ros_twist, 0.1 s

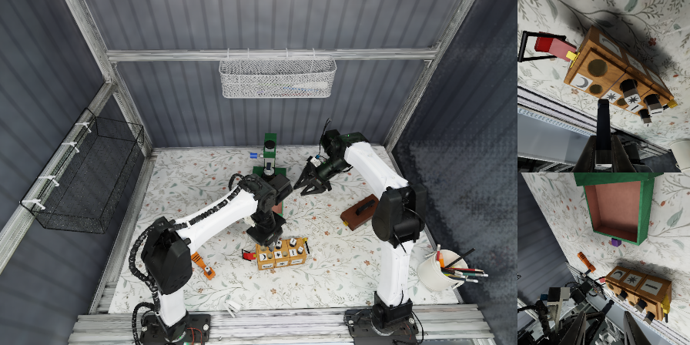R 370 -92 183, -16 70 -69, -22 -71 -67, 35. L 196 14 150, -19 -21 -96, 67 -74 3, 13. Camera -122 54 880, 63 -1 -77, -2 -100 -1

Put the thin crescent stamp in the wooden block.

right_twist: {linear: {x: 0.000, y: 0.000, z: 0.000}, angular: {x: 0.00, y: 0.00, z: 0.00}}
right_gripper: {position: 0.035}
left_twist: {linear: {x: -0.002, y: 0.005, z: -0.036}, angular: {x: 0.00, y: 0.00, z: 0.00}}
left_gripper: {position: 0.000}
